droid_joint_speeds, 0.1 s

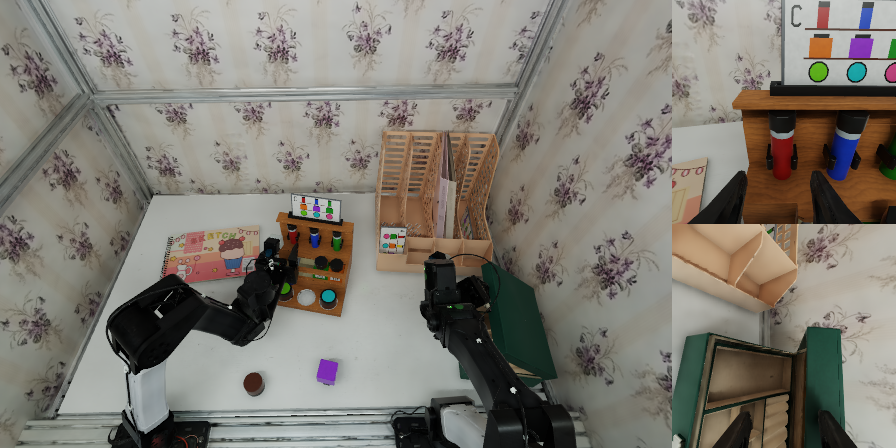R joints 2 64 34 -18 48 -32, 272 -412 145, 49 -72 -49, 0 -57 82, 45. L joints -41 114 42 71 -28 -1, 415 49 146, 97 -22 0, -22 -97 0, 46. Camera -127 -76 873, 65 -1 -76, -2 -100 0

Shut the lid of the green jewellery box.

[0.12, 0.17, -0.03, 0.05, 0.03, 0.36, 0.50, 0.00, 0.00, 0.00, 0.00, 0.00, 0.00, 0.48]
